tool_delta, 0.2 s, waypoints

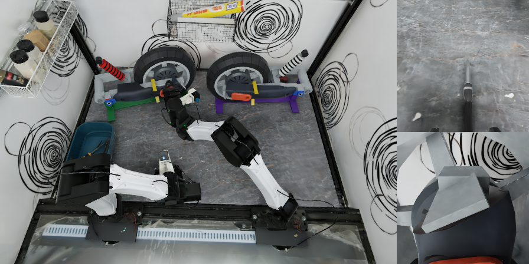R -127 739 636, -24 2 97, 0 100 -2, 56. L -123 826 304, -18 59 79, 98 1 21, 36. Camera 886, 0 87 49, 100 0 0

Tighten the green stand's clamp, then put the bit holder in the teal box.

R499502500499500499459 L488504529496500502499
